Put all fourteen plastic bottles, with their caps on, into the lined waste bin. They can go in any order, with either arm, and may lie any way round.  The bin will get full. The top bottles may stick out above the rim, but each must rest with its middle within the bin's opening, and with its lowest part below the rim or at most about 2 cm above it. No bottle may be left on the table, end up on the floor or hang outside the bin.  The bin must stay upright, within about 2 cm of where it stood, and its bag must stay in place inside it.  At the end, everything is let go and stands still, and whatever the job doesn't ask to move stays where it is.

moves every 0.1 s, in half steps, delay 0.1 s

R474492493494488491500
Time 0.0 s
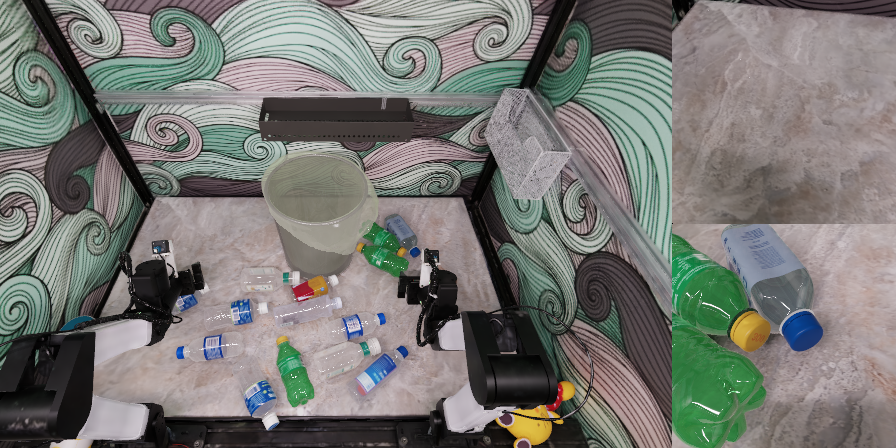C549 R554701379495546589600502505095 L395694375487547587599501514094

R447486486487476483500
R417472479482462472500
R401460478481452467500
R394464469475448461500
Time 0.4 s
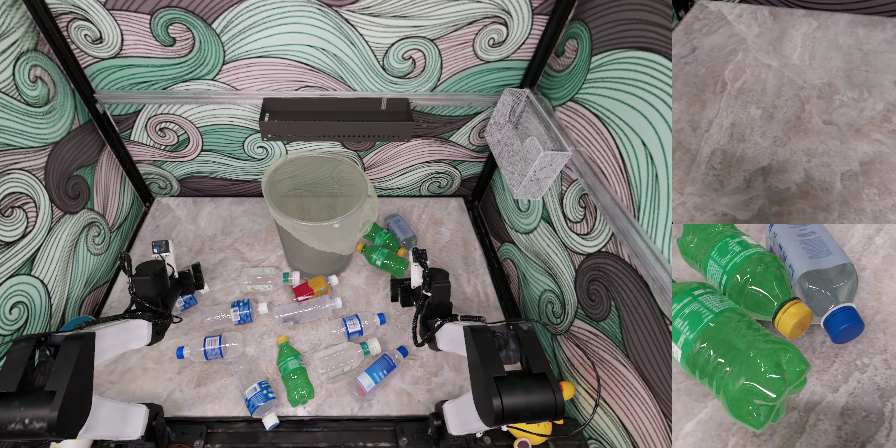C549 R545699376487551585598495518095 L395694375487547587599501514094

R393478457468446457500
R391488444464442452500
R394490436462440448500
R391492430460436442493
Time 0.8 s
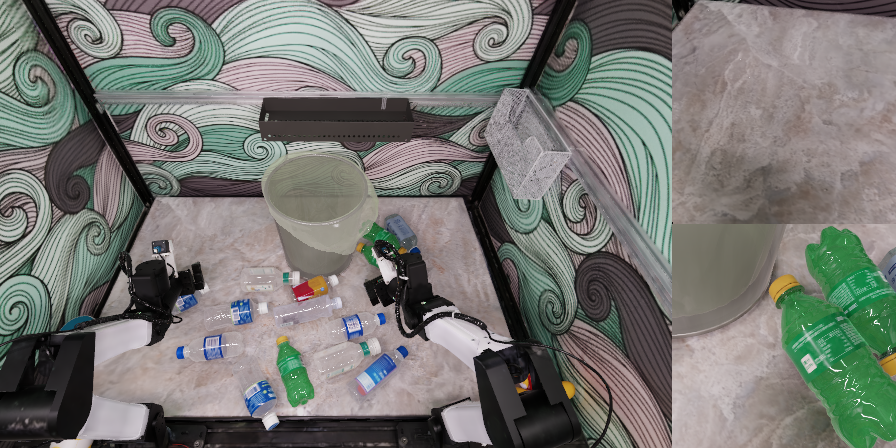C549 R525693371473563573586481548095 L395694375487547587599501514094

R390492427460434440493
R387506425457432436492
R392518421455430432500
R401524424455432432494
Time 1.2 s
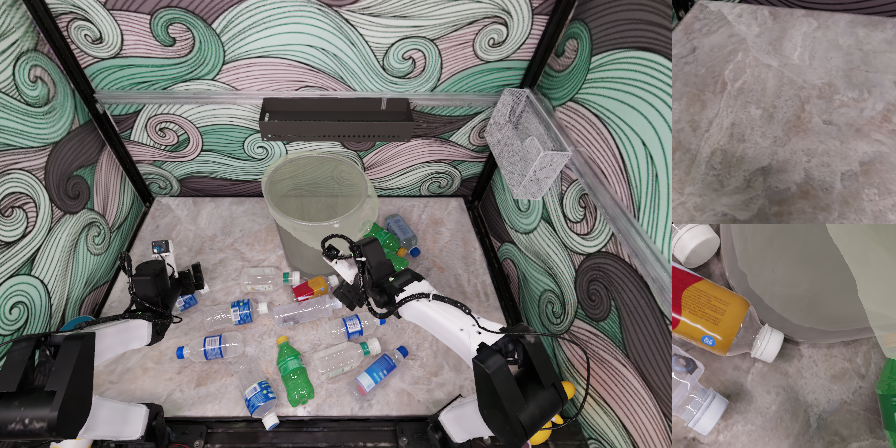C549 R502689363468580551555472578086 L395694375487547587599501514094

R412520429459434434500
R430518438460438440494
R443516443462442443500
R459516453462444451495
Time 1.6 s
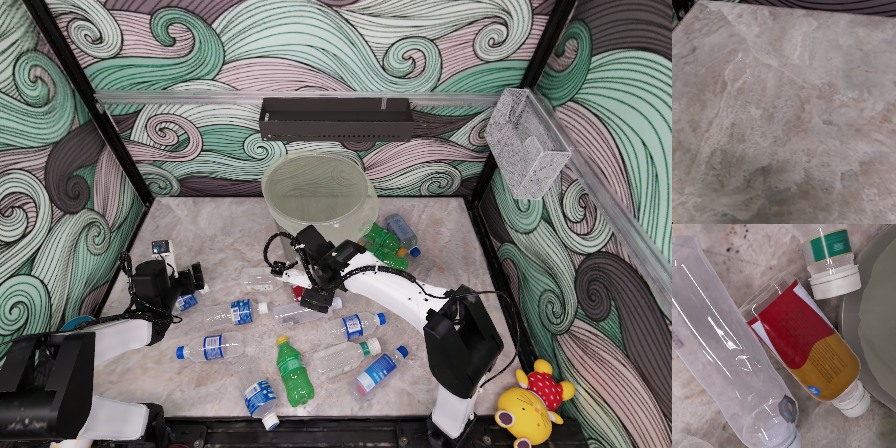C549 R483690355479594527518476596079 L395694375487547587599501514094

R467516458462446455500
R481516462462450460500
R487516464463454465500
R498514461464460471500
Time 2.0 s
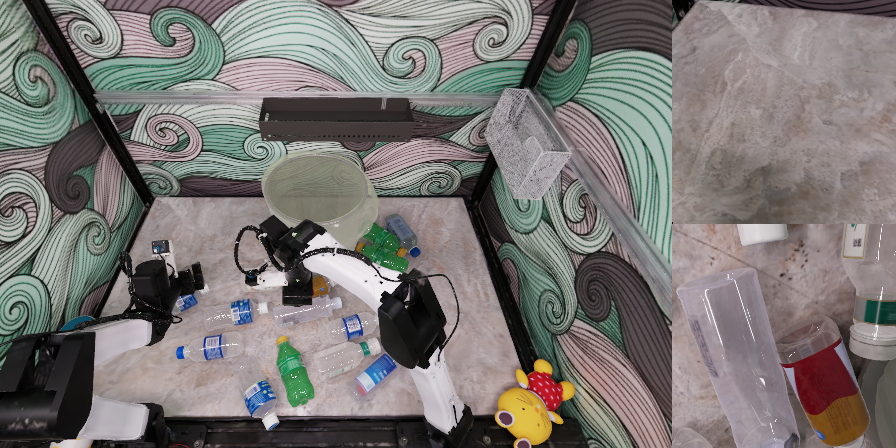C549 R473691355491599512490487599075 L395694375487547587599501514094

R503512462468464475500
R511510460474476481500
R515508460479484485500
R518506464484490488500
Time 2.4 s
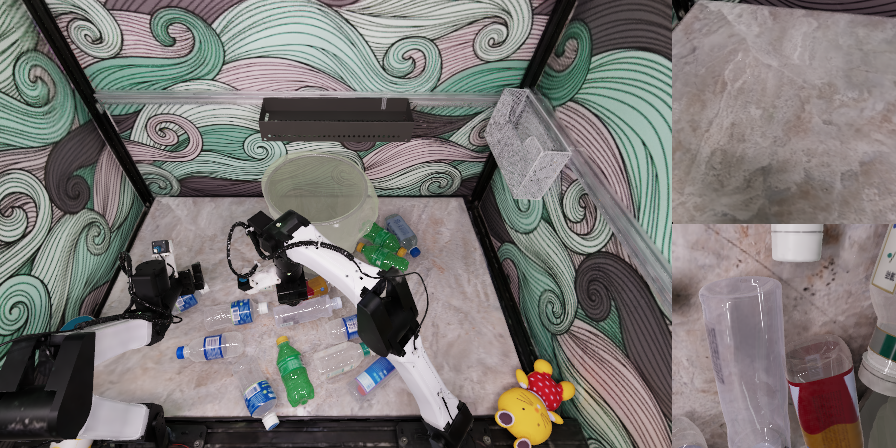C549 R471692354498600503476497597075 L395694375487547587599501514094

R511504471486494492500
R508504476488496493500
R505504477490496494500
R505506480492496495500
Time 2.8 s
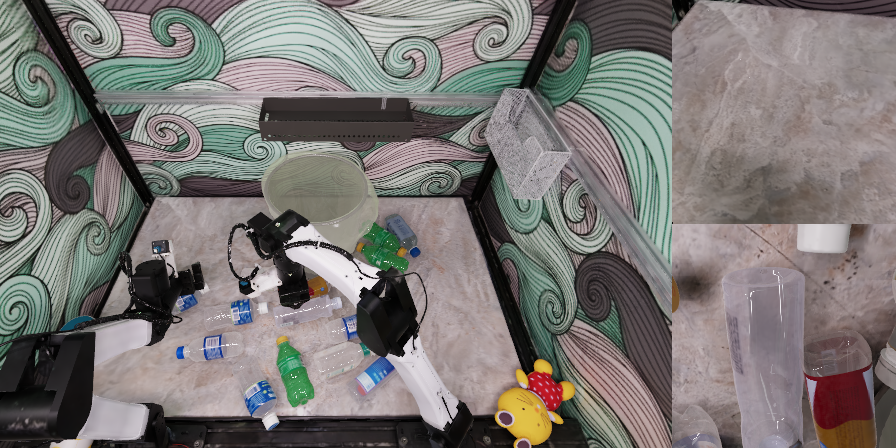C549 R473692352500600500473500596075 L395694375487547587599501514094

R505506484493498496500
R505504492
R504504498
hold
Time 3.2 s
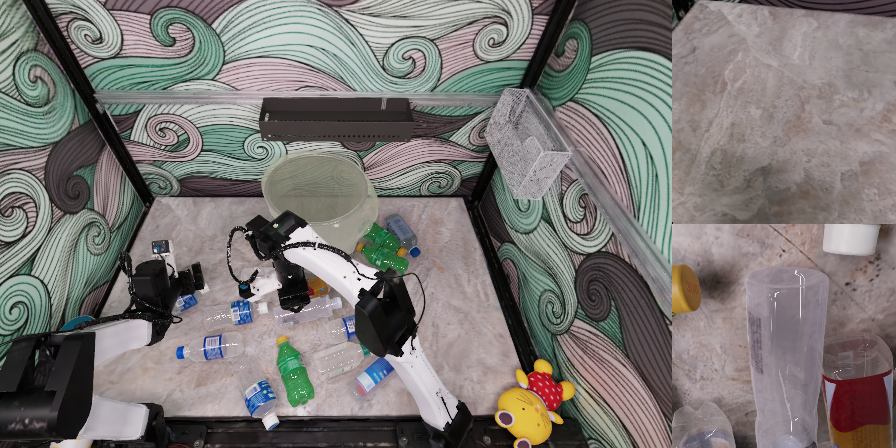C549 R473692350502600496472504596075 L395694375487547587599501514094

hold
hold
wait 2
R494512499510500504500
R489526495520500505500
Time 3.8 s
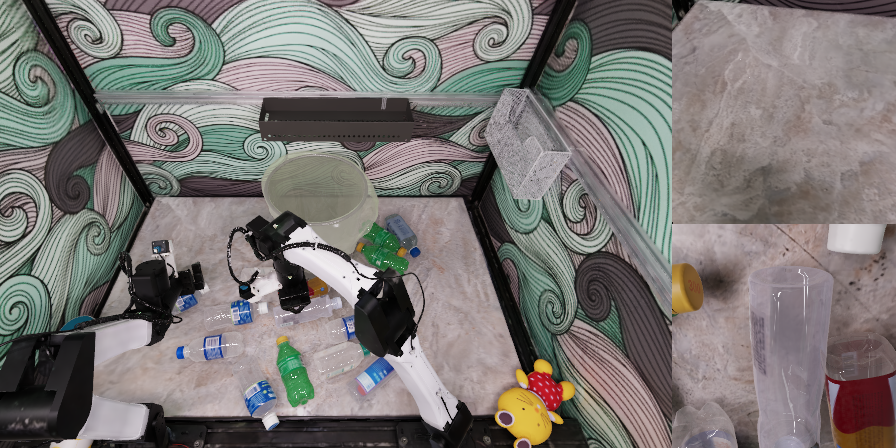C549 R473693350503600496472505596075 L395694375487547587599501514094

R475558494526500507500
R455562505534500514500
R439562523532502520500
R437566534528506520500
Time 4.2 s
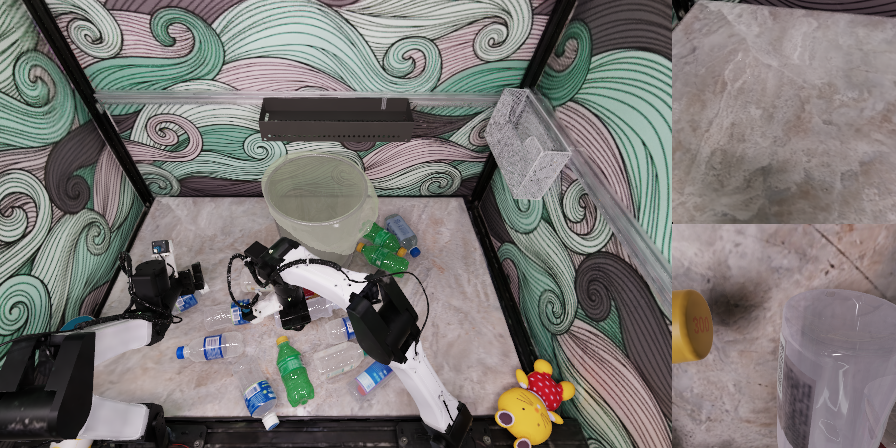C549 R473708344506600499469503595075 L395694375487547587599501514094

R445556532523506516500
R455562526515506510500
R472552515510504506500
R480538513510504504500
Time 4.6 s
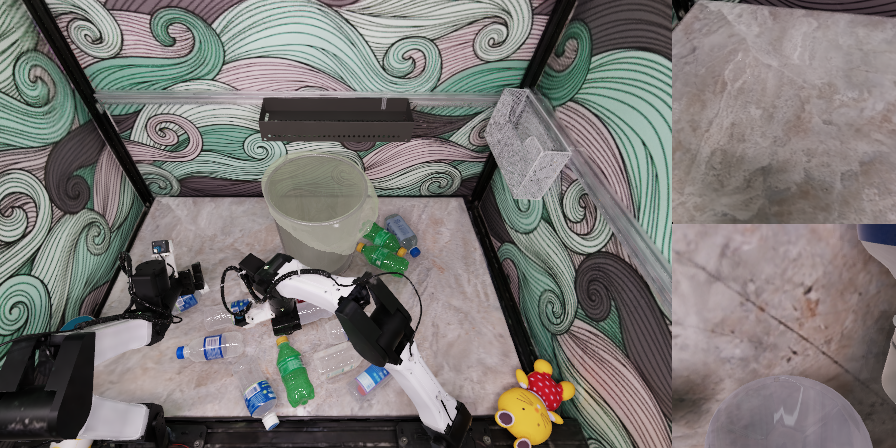C549 R466717347500600506470494595075 L395694375487547587599501514094

R488516511508504503460
R491506511508504503460
R495504508506504501460
R495502508506504501460
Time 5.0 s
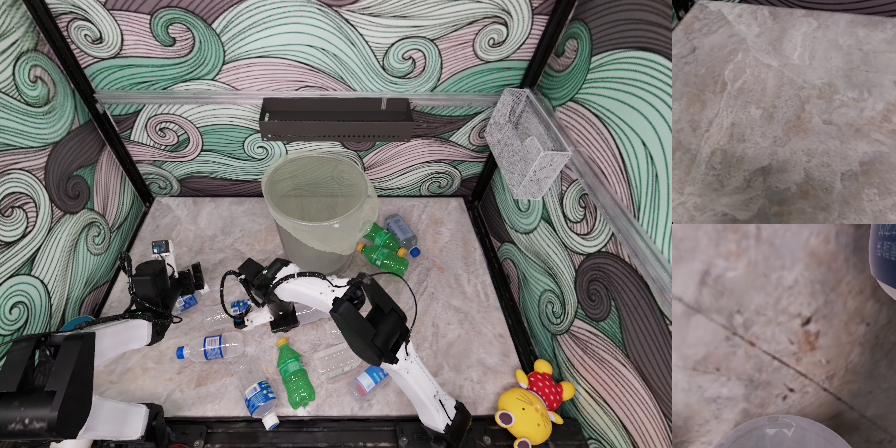C549 R465720347499600506470494595048 L395694375487547587599501514094

R496504507506504501460
R496502507506504501460
R500464507512504500490
R505426503516504501490
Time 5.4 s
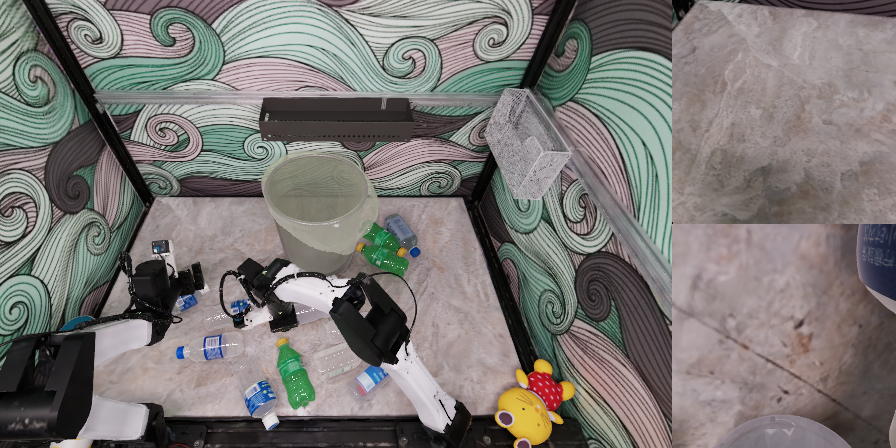C549 R464720347499600508471492595048 L395694375487547587599501514094

R512378500525504501490
R512330500533506504490
R516292501540506508490
R520280503544508509490
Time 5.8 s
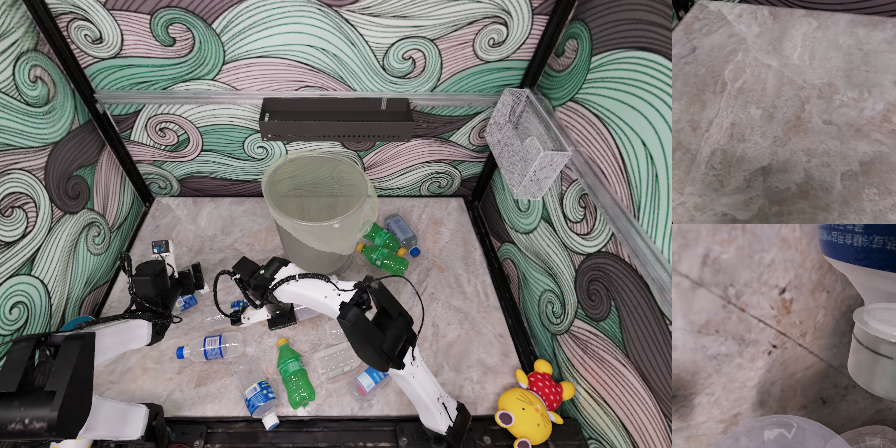C549 R465709347500598518472483595048 L395694375487547587599501514094

R530284505544508509490
R538292507545508507490
R545296511547508508490
R546296517548506511490
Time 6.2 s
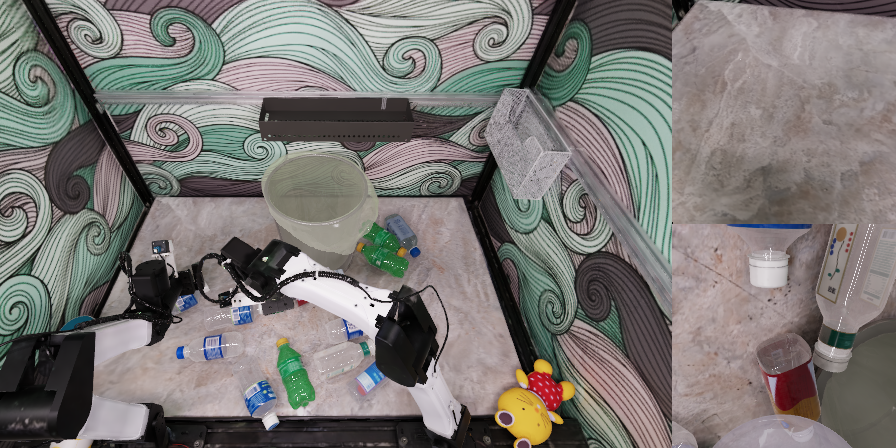C549 R465680348495593538476462589048 L395694375487547587599501514094

R545294526550506515490
R545292533550504517490
R541300556551504520490
R538310575551504525490
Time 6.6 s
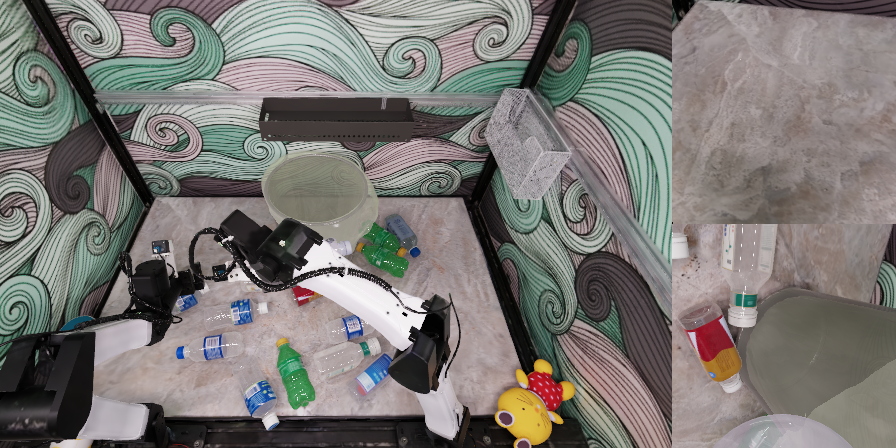C549 R467653353488581557481441579048 L395694375487547587599501514094

R529344612544506532490
R519380644537508535490
R499432669526508542490
R478472675517502548490
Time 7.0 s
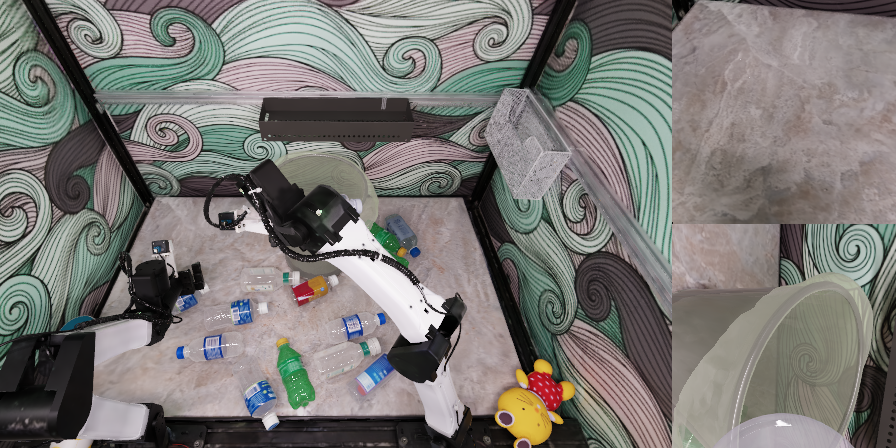C549 R471631370479565573496425566048 L395694375487547587599501514094

R474512667505502557490
R476522659498504567490
R479532643491508575490
R481542629484512579490
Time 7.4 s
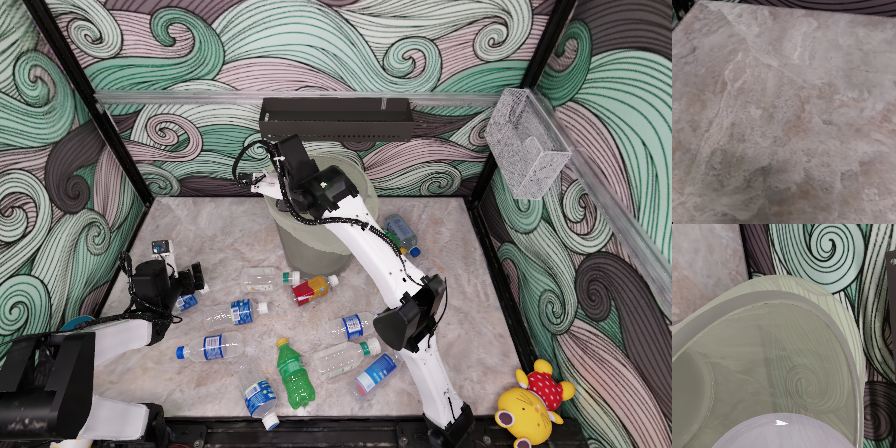C549 R471641397472563573517429568048 L395694375487547587599501514094

R483554607477516575490
R486564590473518570490
R489564571471520562490
R493560557471522555490
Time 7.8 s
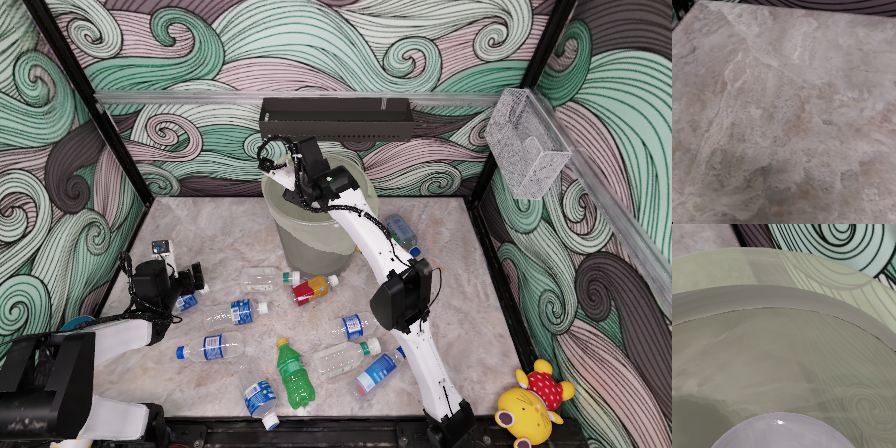C549 R471657414462566565543450575048 L395694375487547587599501514094

R495560542471524546490
R499560532470526540490
R502556520472526534490
R505558515470528529490
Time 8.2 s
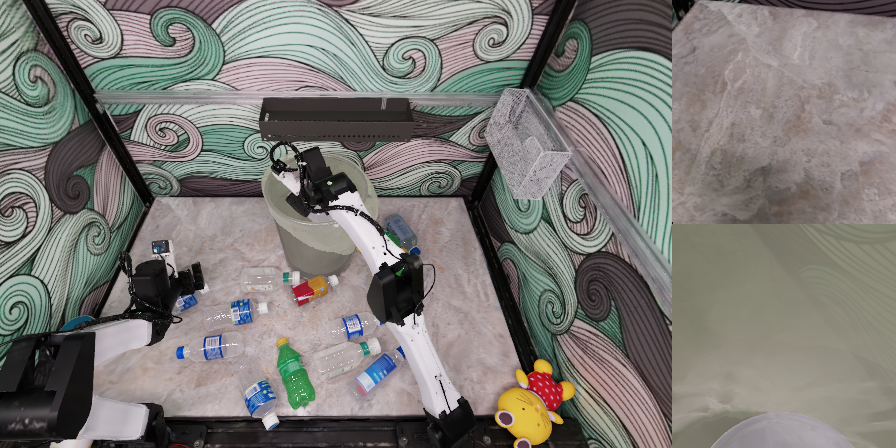C549 R471672419459571557560474576048 L395694375487547587599501514094

R510560506469528523490
R512566500468526518490
R516556493470524514490
R515544491474522512490
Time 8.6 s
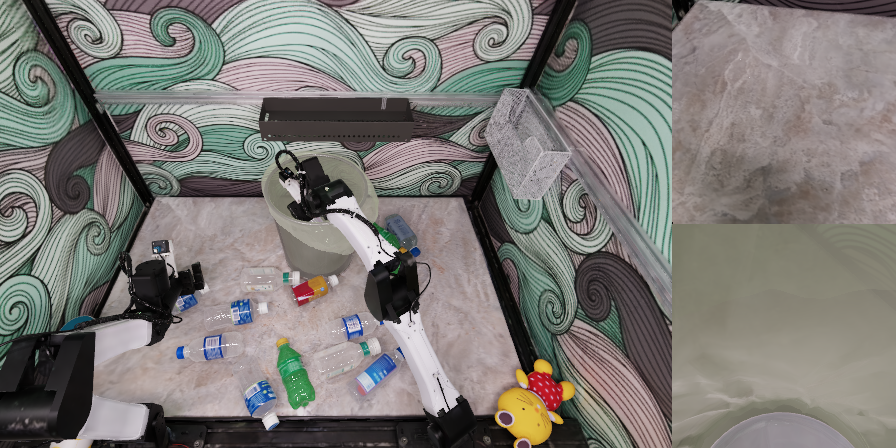C549 R471685419461577550571491570048 L395694375487547587599501514094

R512520496484516511490
R512508500490510508490
R510502504496506507490
R507496507500504504490
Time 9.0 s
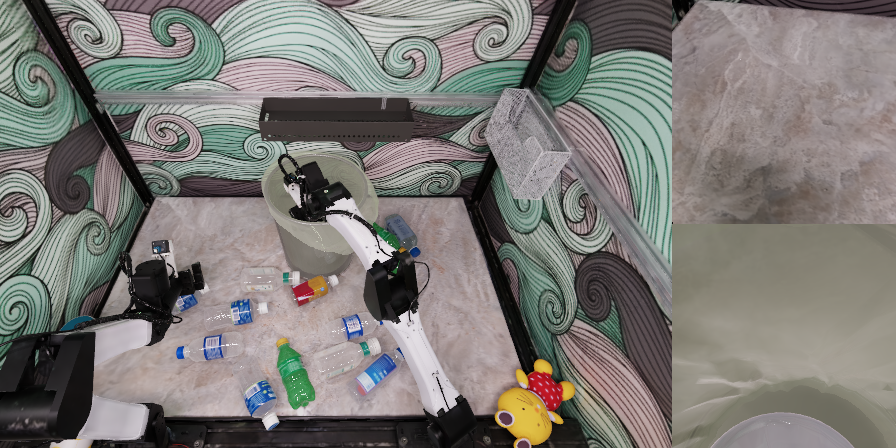C549 R472690417462581546576499565048 L395694375487547587599501514094

R507492507
R507482511504502505490
R504482512504502505490
R503482511504500505490
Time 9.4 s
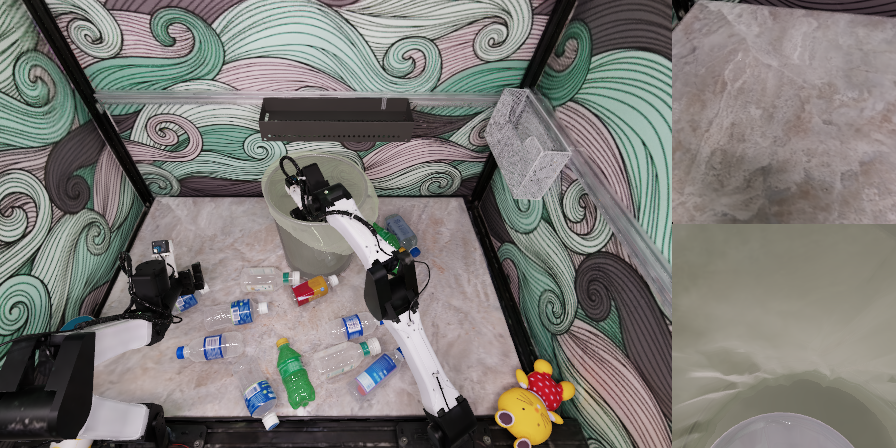C549 R473691417463582544577501564048 L395694375487547587599501514094

R497482508505500503490
R495484504
R493488503
R494490501
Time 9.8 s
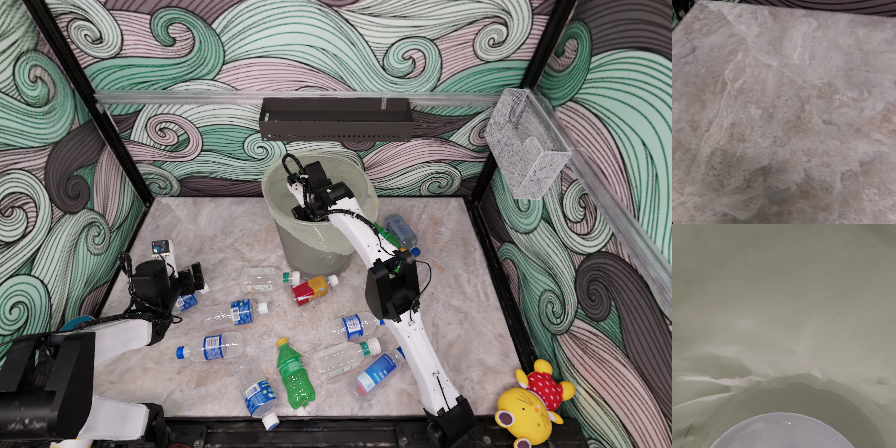C549 R474690418462581545577501563048 L395694375487547587599501514094

R496490500
R498494499
hold
hold
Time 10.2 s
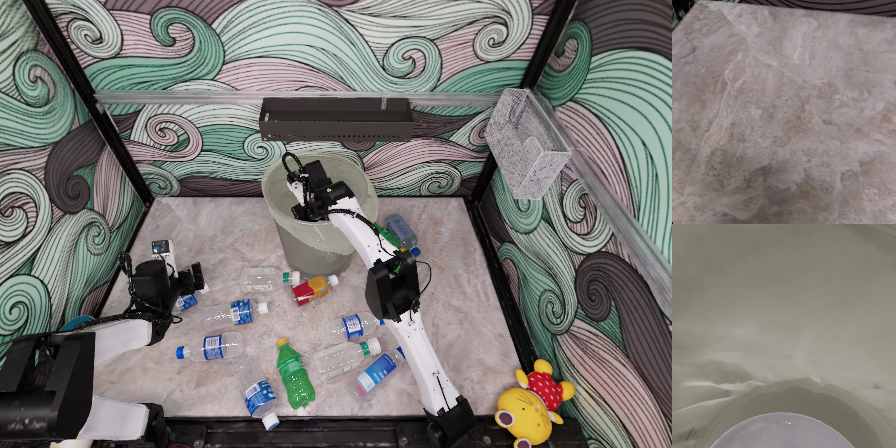C549 R473689418462580546577501563048 L395694375487547587599501514094

R500500500500500500523
R500500500500500500523
R501500498500500500521
hold
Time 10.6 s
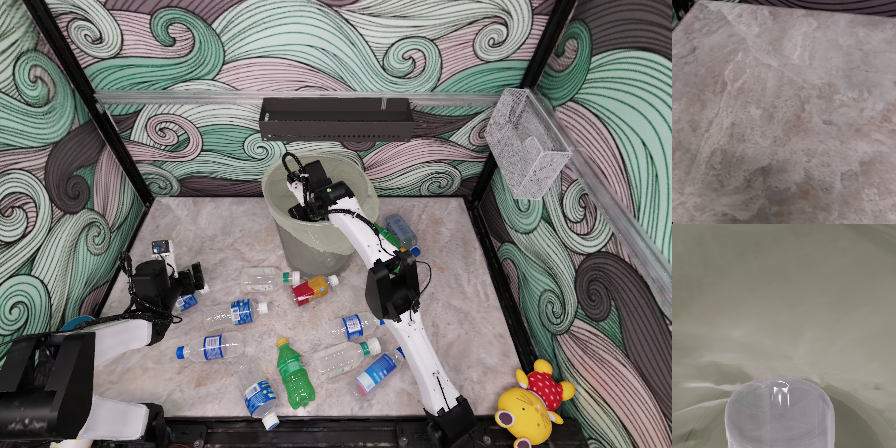C549 R473689419462580546577501563069 L395694375487547587599501514094

hold
hold
R501496498
R493466507507494507500
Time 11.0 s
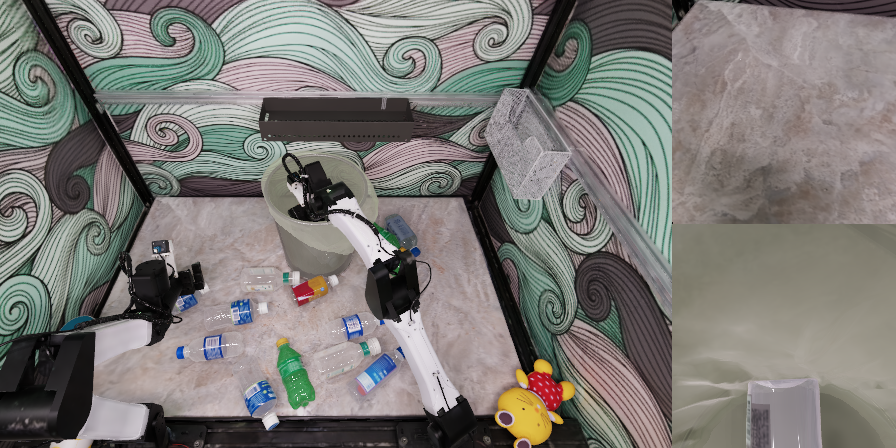C549 R473690419462580546577501563069 L395694375487547587599501514094

R485438517517486515500
R478390520529484518500
R475350522542484519500
R485310505544490516500
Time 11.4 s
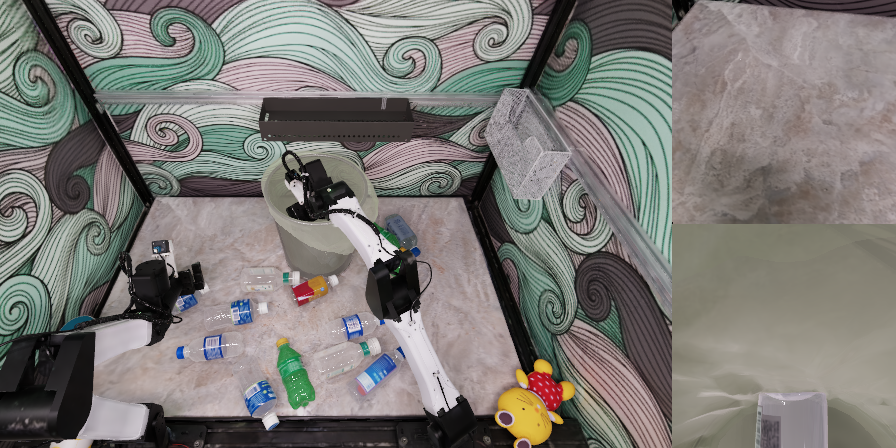C549 R471686419456577547574501567069 L395694375487547587599501514094

R494286487544496516500
R518296457531502510500
R541320434518508504500
R565366406498514499500
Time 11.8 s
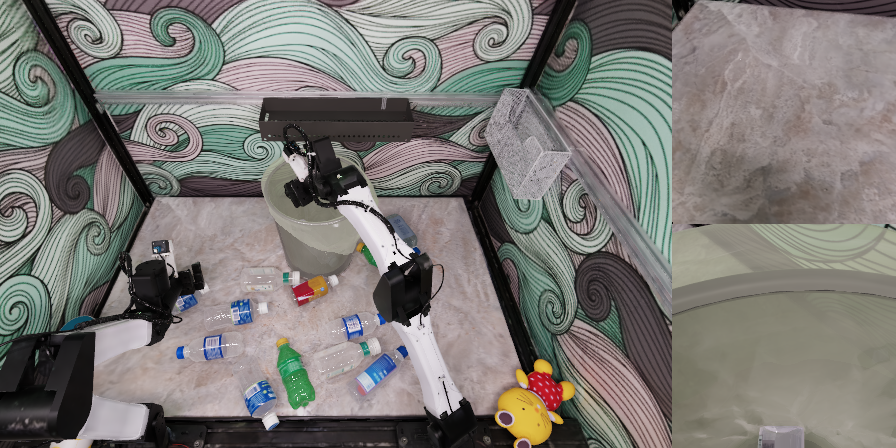C549 R472655417449562560574494567069 L395694375487547587599501514094

R582414391478518493500
R595460378464522489500
R603482373457524485500
R602508375454524483500
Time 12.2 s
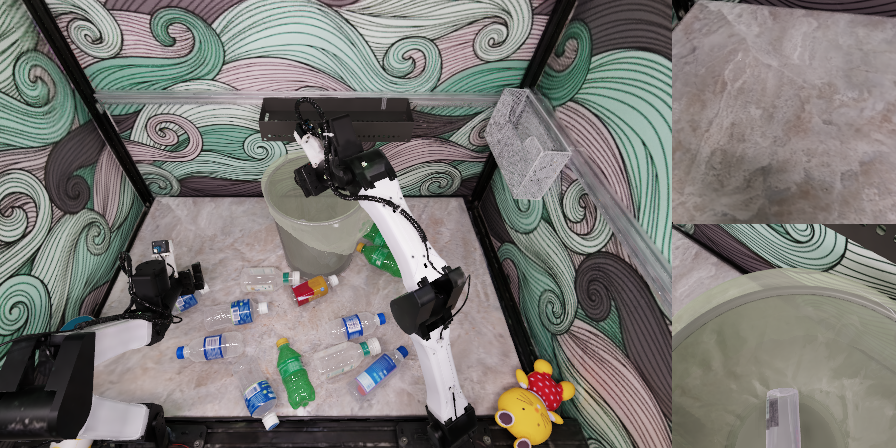C549 R482635402453563561578497563069 L395694375487547587599501514094

R597518379455522481500
R572530418465518485500
R547532454475514487500
R527532484485510490500
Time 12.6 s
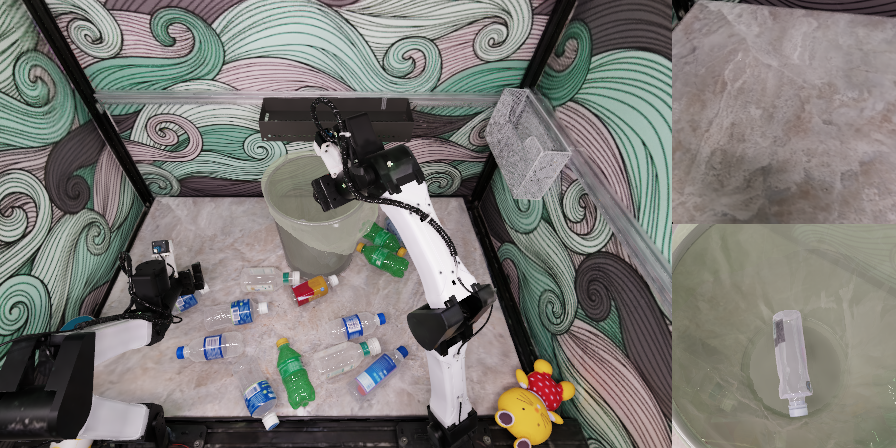C549 R494633385460575554582502557069 L395694375487547587599501514094

R517528496488506493500
R513522498492506495500
R512514500494504494500
R511510502496504495500
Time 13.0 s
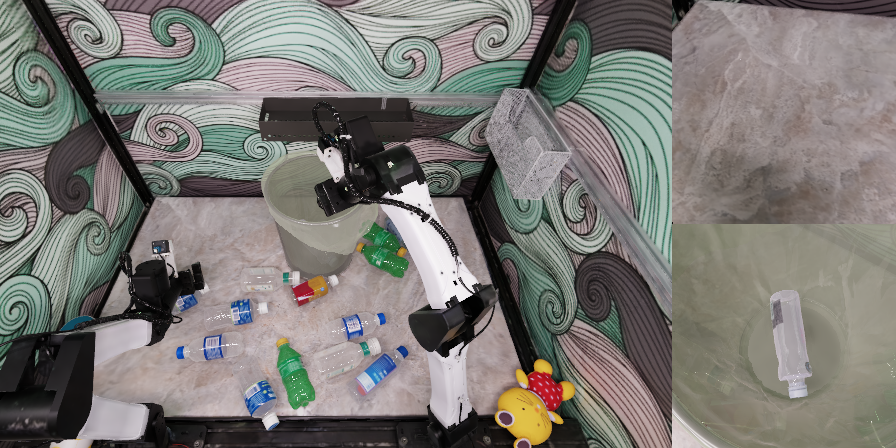C549 R495635384463578551583503555069 L395694375487547587599501514094

R507508504
R503508507
R499510506
R497512505
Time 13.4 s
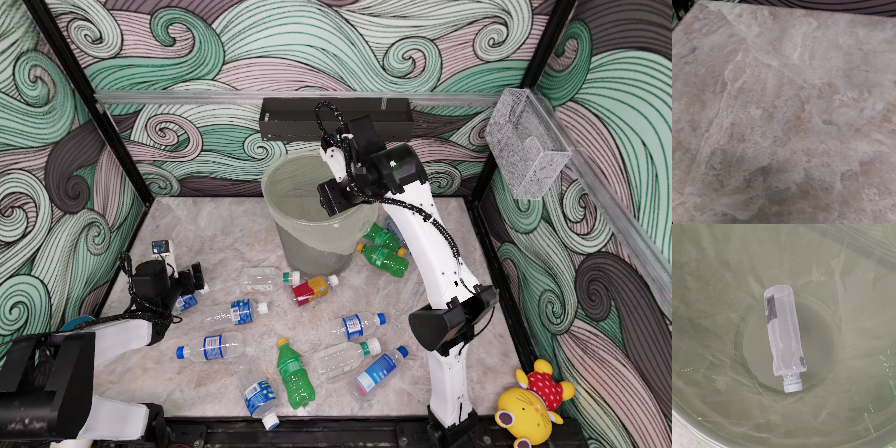C549 R497635384465579551584502554069 L395694375487547587599501514094

R497508505
hold
hold
hold
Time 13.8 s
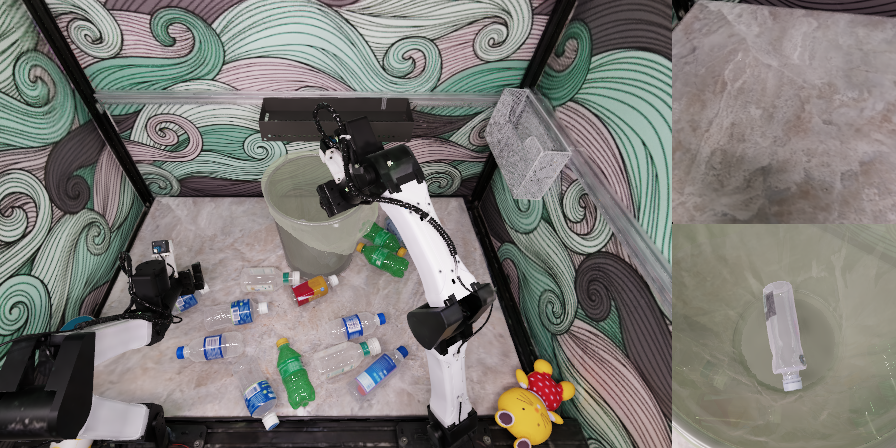C549 R497637384466579550584502554069 L395694375487547587599501514094

hold
R490486463499502497500
R480476426498504496500
R470490385489506491500
R462500349484506488500
R466534347476508485500
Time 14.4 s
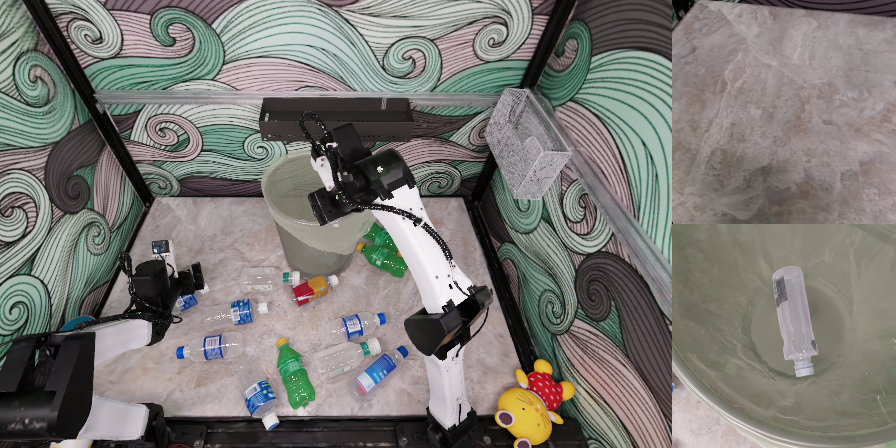C549 R492638375469582547585501553069 L395694375487547587599501514094

R471566362469512481500
R470596385465514481500
R466610399463516479500
R464614402465514481494
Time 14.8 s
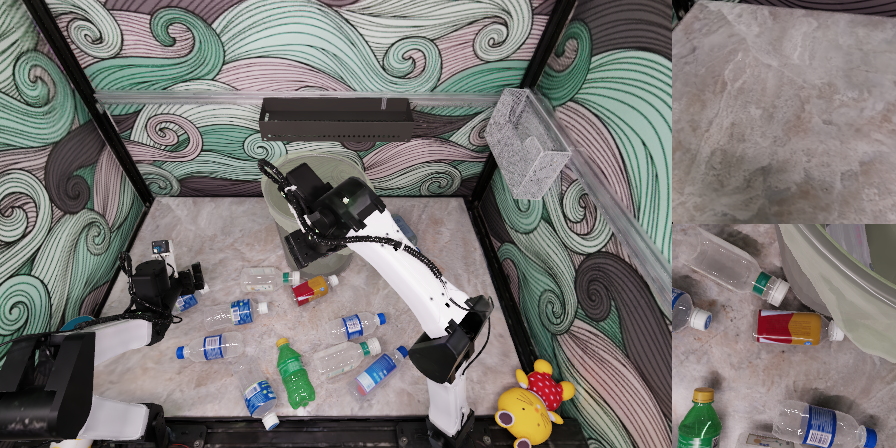C549 R483650354478592533585501552069 L395694375487547587599501514094

R460612405467514484494
R457620407467512484494
R451626408466512486500
R449624412467512489500
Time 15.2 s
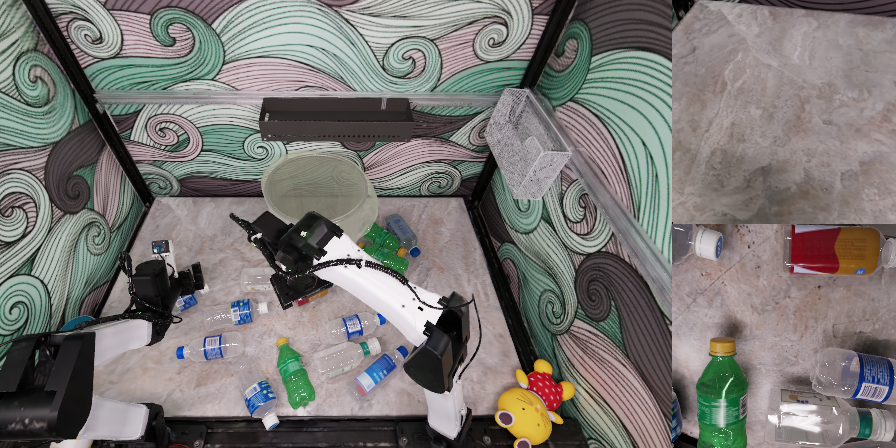C549 R477668339490598517588501548063 L395694375487547587599501514094

R452618414469510490500
R459602422472510492500
R463588430475508494500
R479556451482506496500
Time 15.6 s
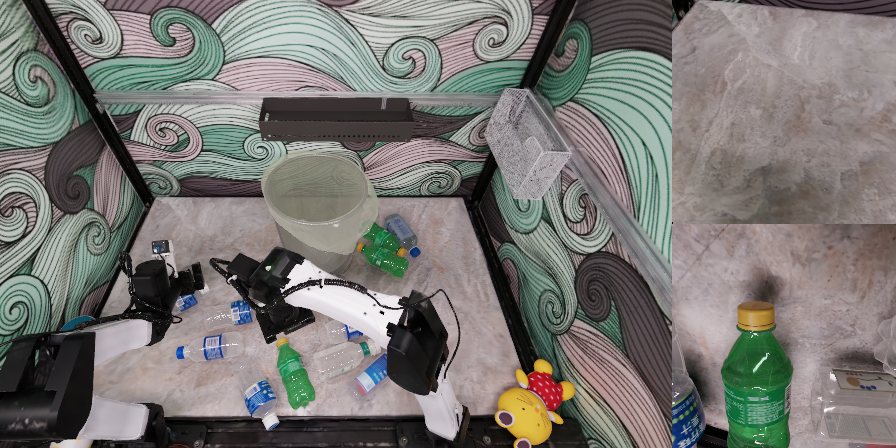C549 R470686328497600503589501545062 L395694375487547587599501514094

R492530467488504497500
R501510479492502497500
R506506483495502497500
R509506482495500497500
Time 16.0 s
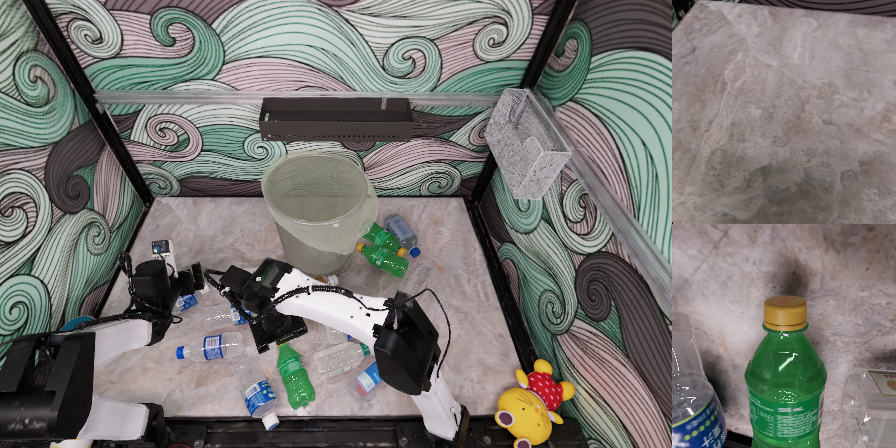C549 R467691325496600500591504542062 L395694375487547587599501514094

R509506482495498497500
R508504484496498495500
R506498487
R505496492
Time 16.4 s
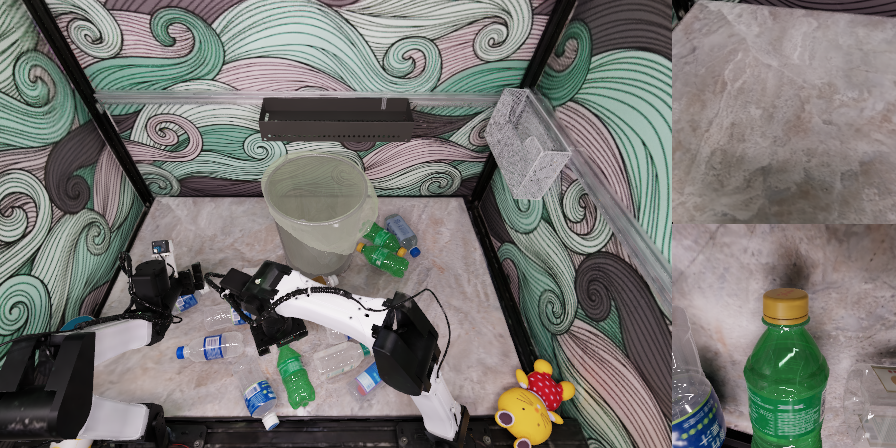C549 R467692324497600498591504542062 L395694375487547587599501514094

R505496496
R506496499
R504496500
R503496499
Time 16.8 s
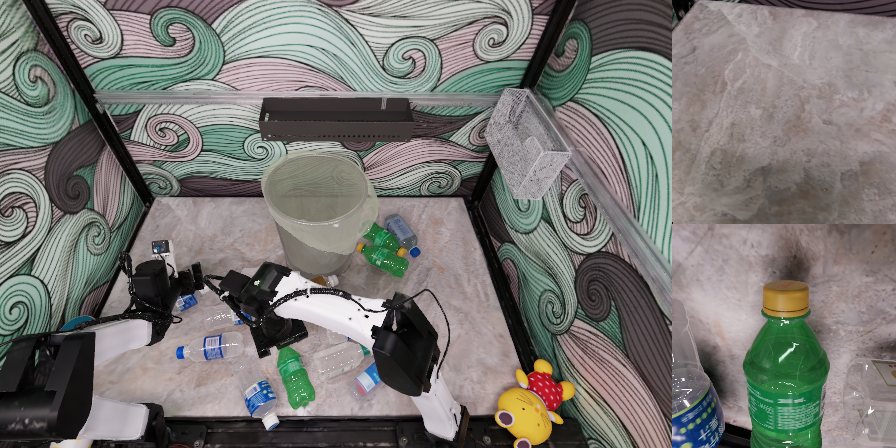C549 R467692323498600498590503543062 L395694375487547587599501514094

hold
hold
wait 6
R491542518
R482586533
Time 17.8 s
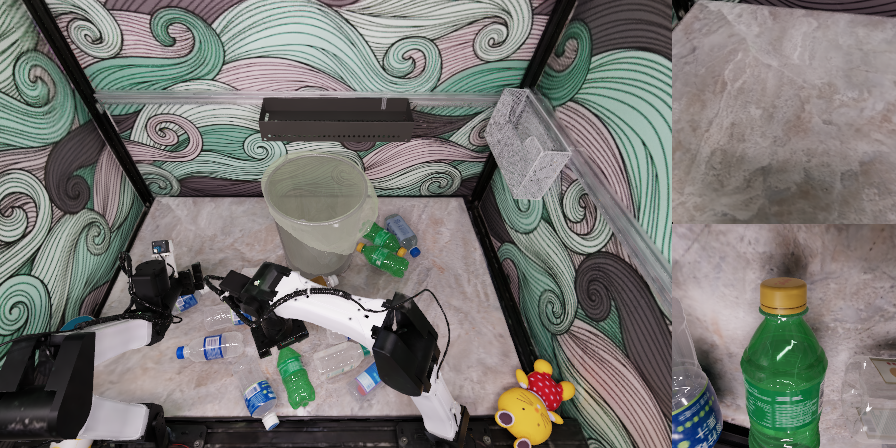C549 R468692323498600497590503542062 L395694375487547587599501514094

R478620543
R474640550
R478632547
R480612544
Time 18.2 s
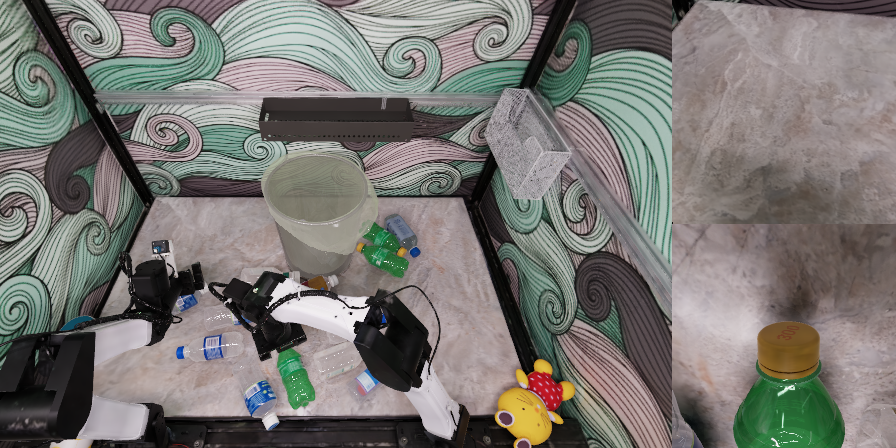C549 R466706326499600497591502542062 L395694375487547587599501514094

R484580533
R489560526
R494544517502496501460
R499536513498498499460
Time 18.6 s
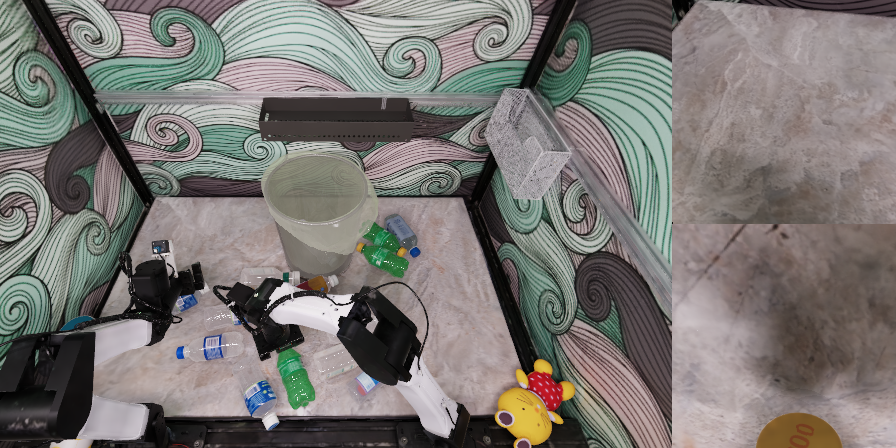C549 R463715330497600498591504542053 L395694375487547587599501514094

R505534510498498496460
R506534509498498496472
R506534509498498496472
R506534509498498496472
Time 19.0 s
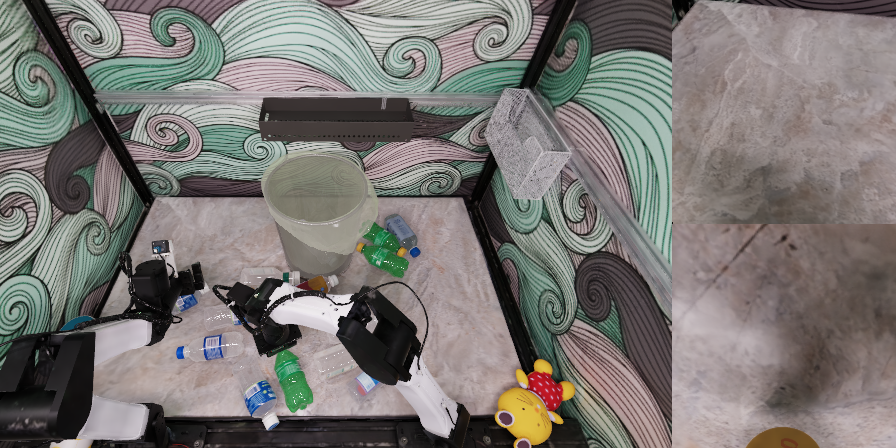C549 R463715330496600498590505543028 L395694375487547587599501514094

R509532508497500493490
R508530505499500494490
R508528505500500493490
R508528505503500492490
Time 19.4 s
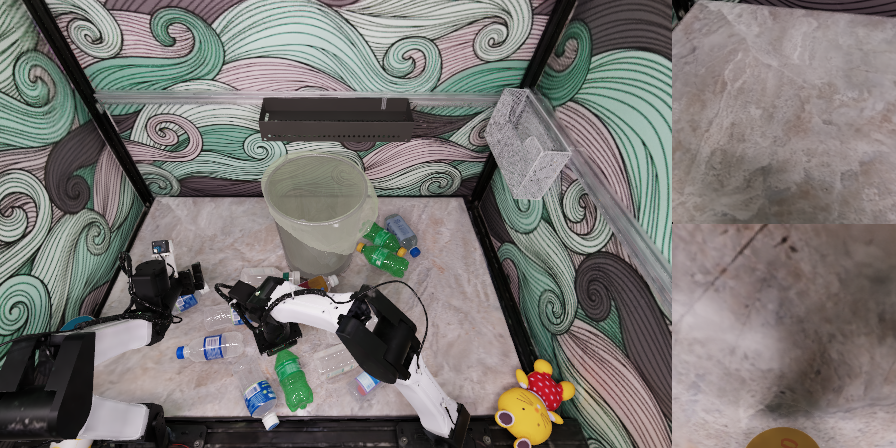C549 R463716330495600496590506543028 L395694375487547587599501514094

R508528505503500492490
R508528505503500492490
R508528505503500492490
R508528505503500492490
R508528505503500492490
R508528505503500492490
R508528505503500492490
R508528505503500492490
R508528505503500492490
R510488511510494492490
R509450515516488489490
R511402528530478486490
R507356538541472488490
R513322543548464487490
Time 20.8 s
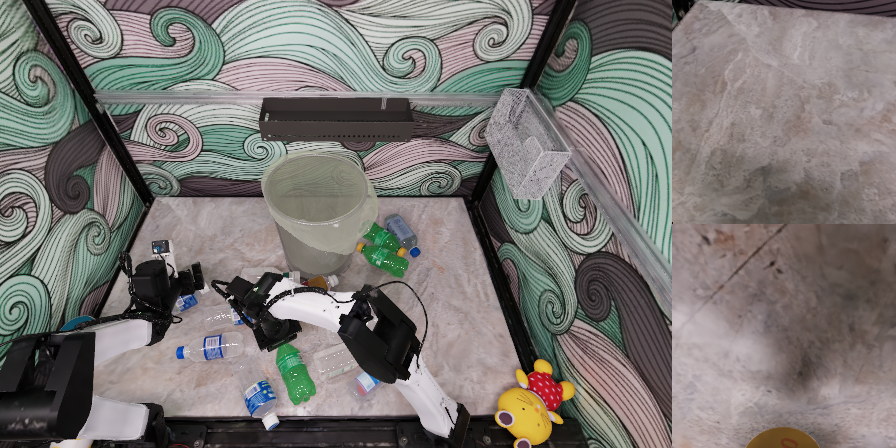C549 R463711334498600503588500547028 L395694375487547587599501514094

R523300543551458487490
R534284547555454487490
R543280553558454487490
R551286555560452483490
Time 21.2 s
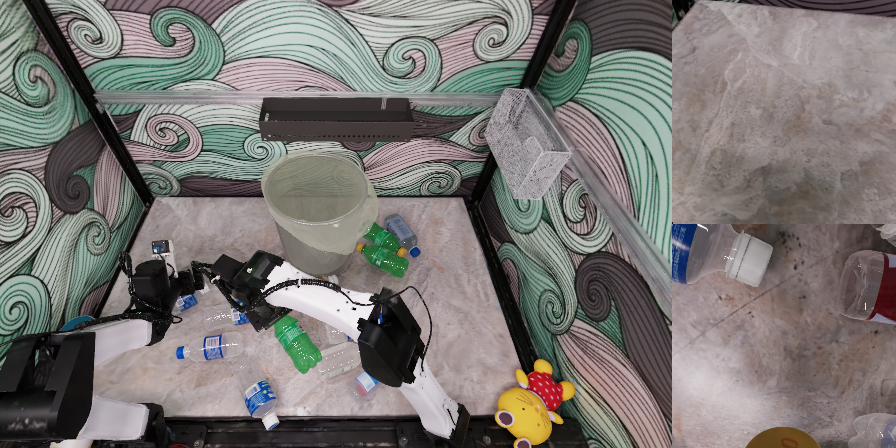C549 R462687342499597526577484561028 L395694375487547587599501514094

R553292559562452480490
R554296564563452478490
R553294571563452478490
R554294583565454479490
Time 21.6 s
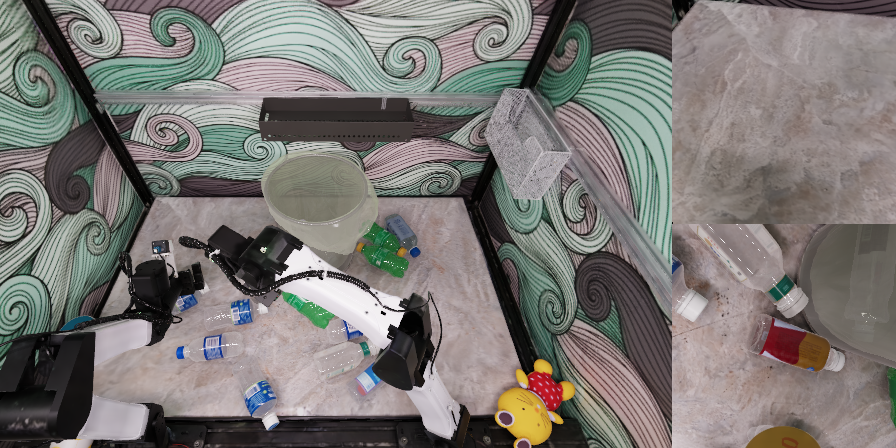C549 R466661351497586551558460571029 L395694375487547587599501514094

R554292590567456480490
R544302600565456482490
R530306611567454487490
R512340632560456498490
